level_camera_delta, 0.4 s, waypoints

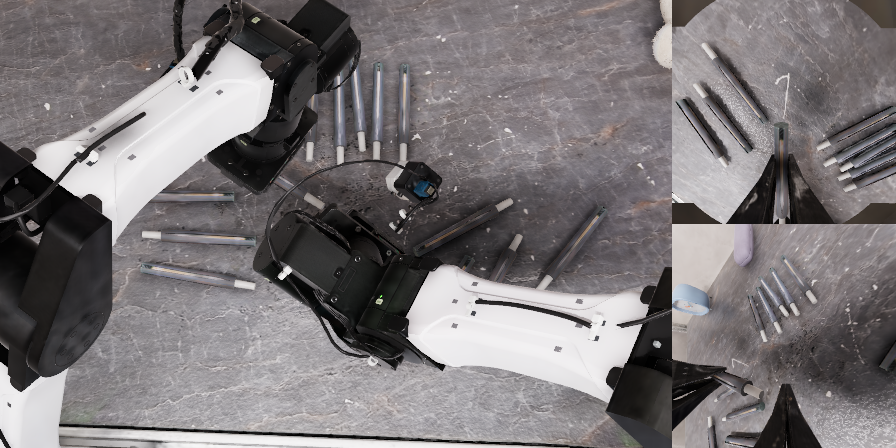R 9 772 276, -9 69 71, 75 52 -41, 0. L -84 760 339, -17 98 10, 56 2 83, 13. Camera 838, 0 94 33, 100 0 0

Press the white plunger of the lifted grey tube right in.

R483499512500500501500 L500500500500500500487
